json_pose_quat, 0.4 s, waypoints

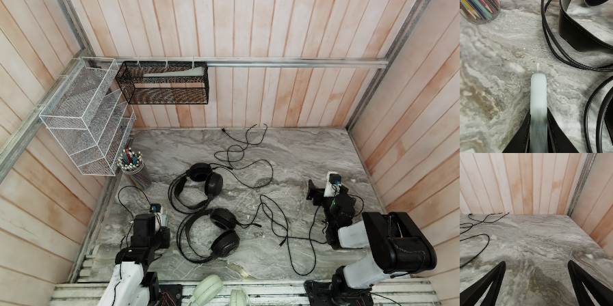R 364 -318 98, 97 -7 -21, -6 -100 3, 94. L 211 301 20, 60 -1 -80, -2 -100 1, 20. Camera -108 55 889, 62 -1 -79, -1 -100 0
{"right": {"position": [0.364, -0.318, 0.098], "rotation": [0.033, 0.779, -0.014, 0.626], "gripper": 0.094}, "left": {"position": [0.211, 0.301, 0.020], "rotation": [0.005, 0.949, -0.007, 0.317], "gripper": 0.020}}

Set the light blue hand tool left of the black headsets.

{"left": {"position": [0.212, 0.303, 0.020], "rotation": [-0.001, 0.947, 0.000, 0.322], "gripper": 0.008}}
